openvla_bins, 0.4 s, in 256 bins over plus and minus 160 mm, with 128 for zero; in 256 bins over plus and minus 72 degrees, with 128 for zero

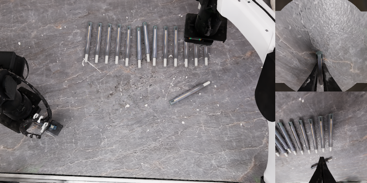R 168 -132 852, -1 32 95, 99 12 -4, 0. L -283 74 838, 4 37 93, -47 83 -31, 14. Camera 838, 0 -33 -94

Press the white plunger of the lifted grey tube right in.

99 154 119 138 128 141 0 151 102 107 128 112 89 1
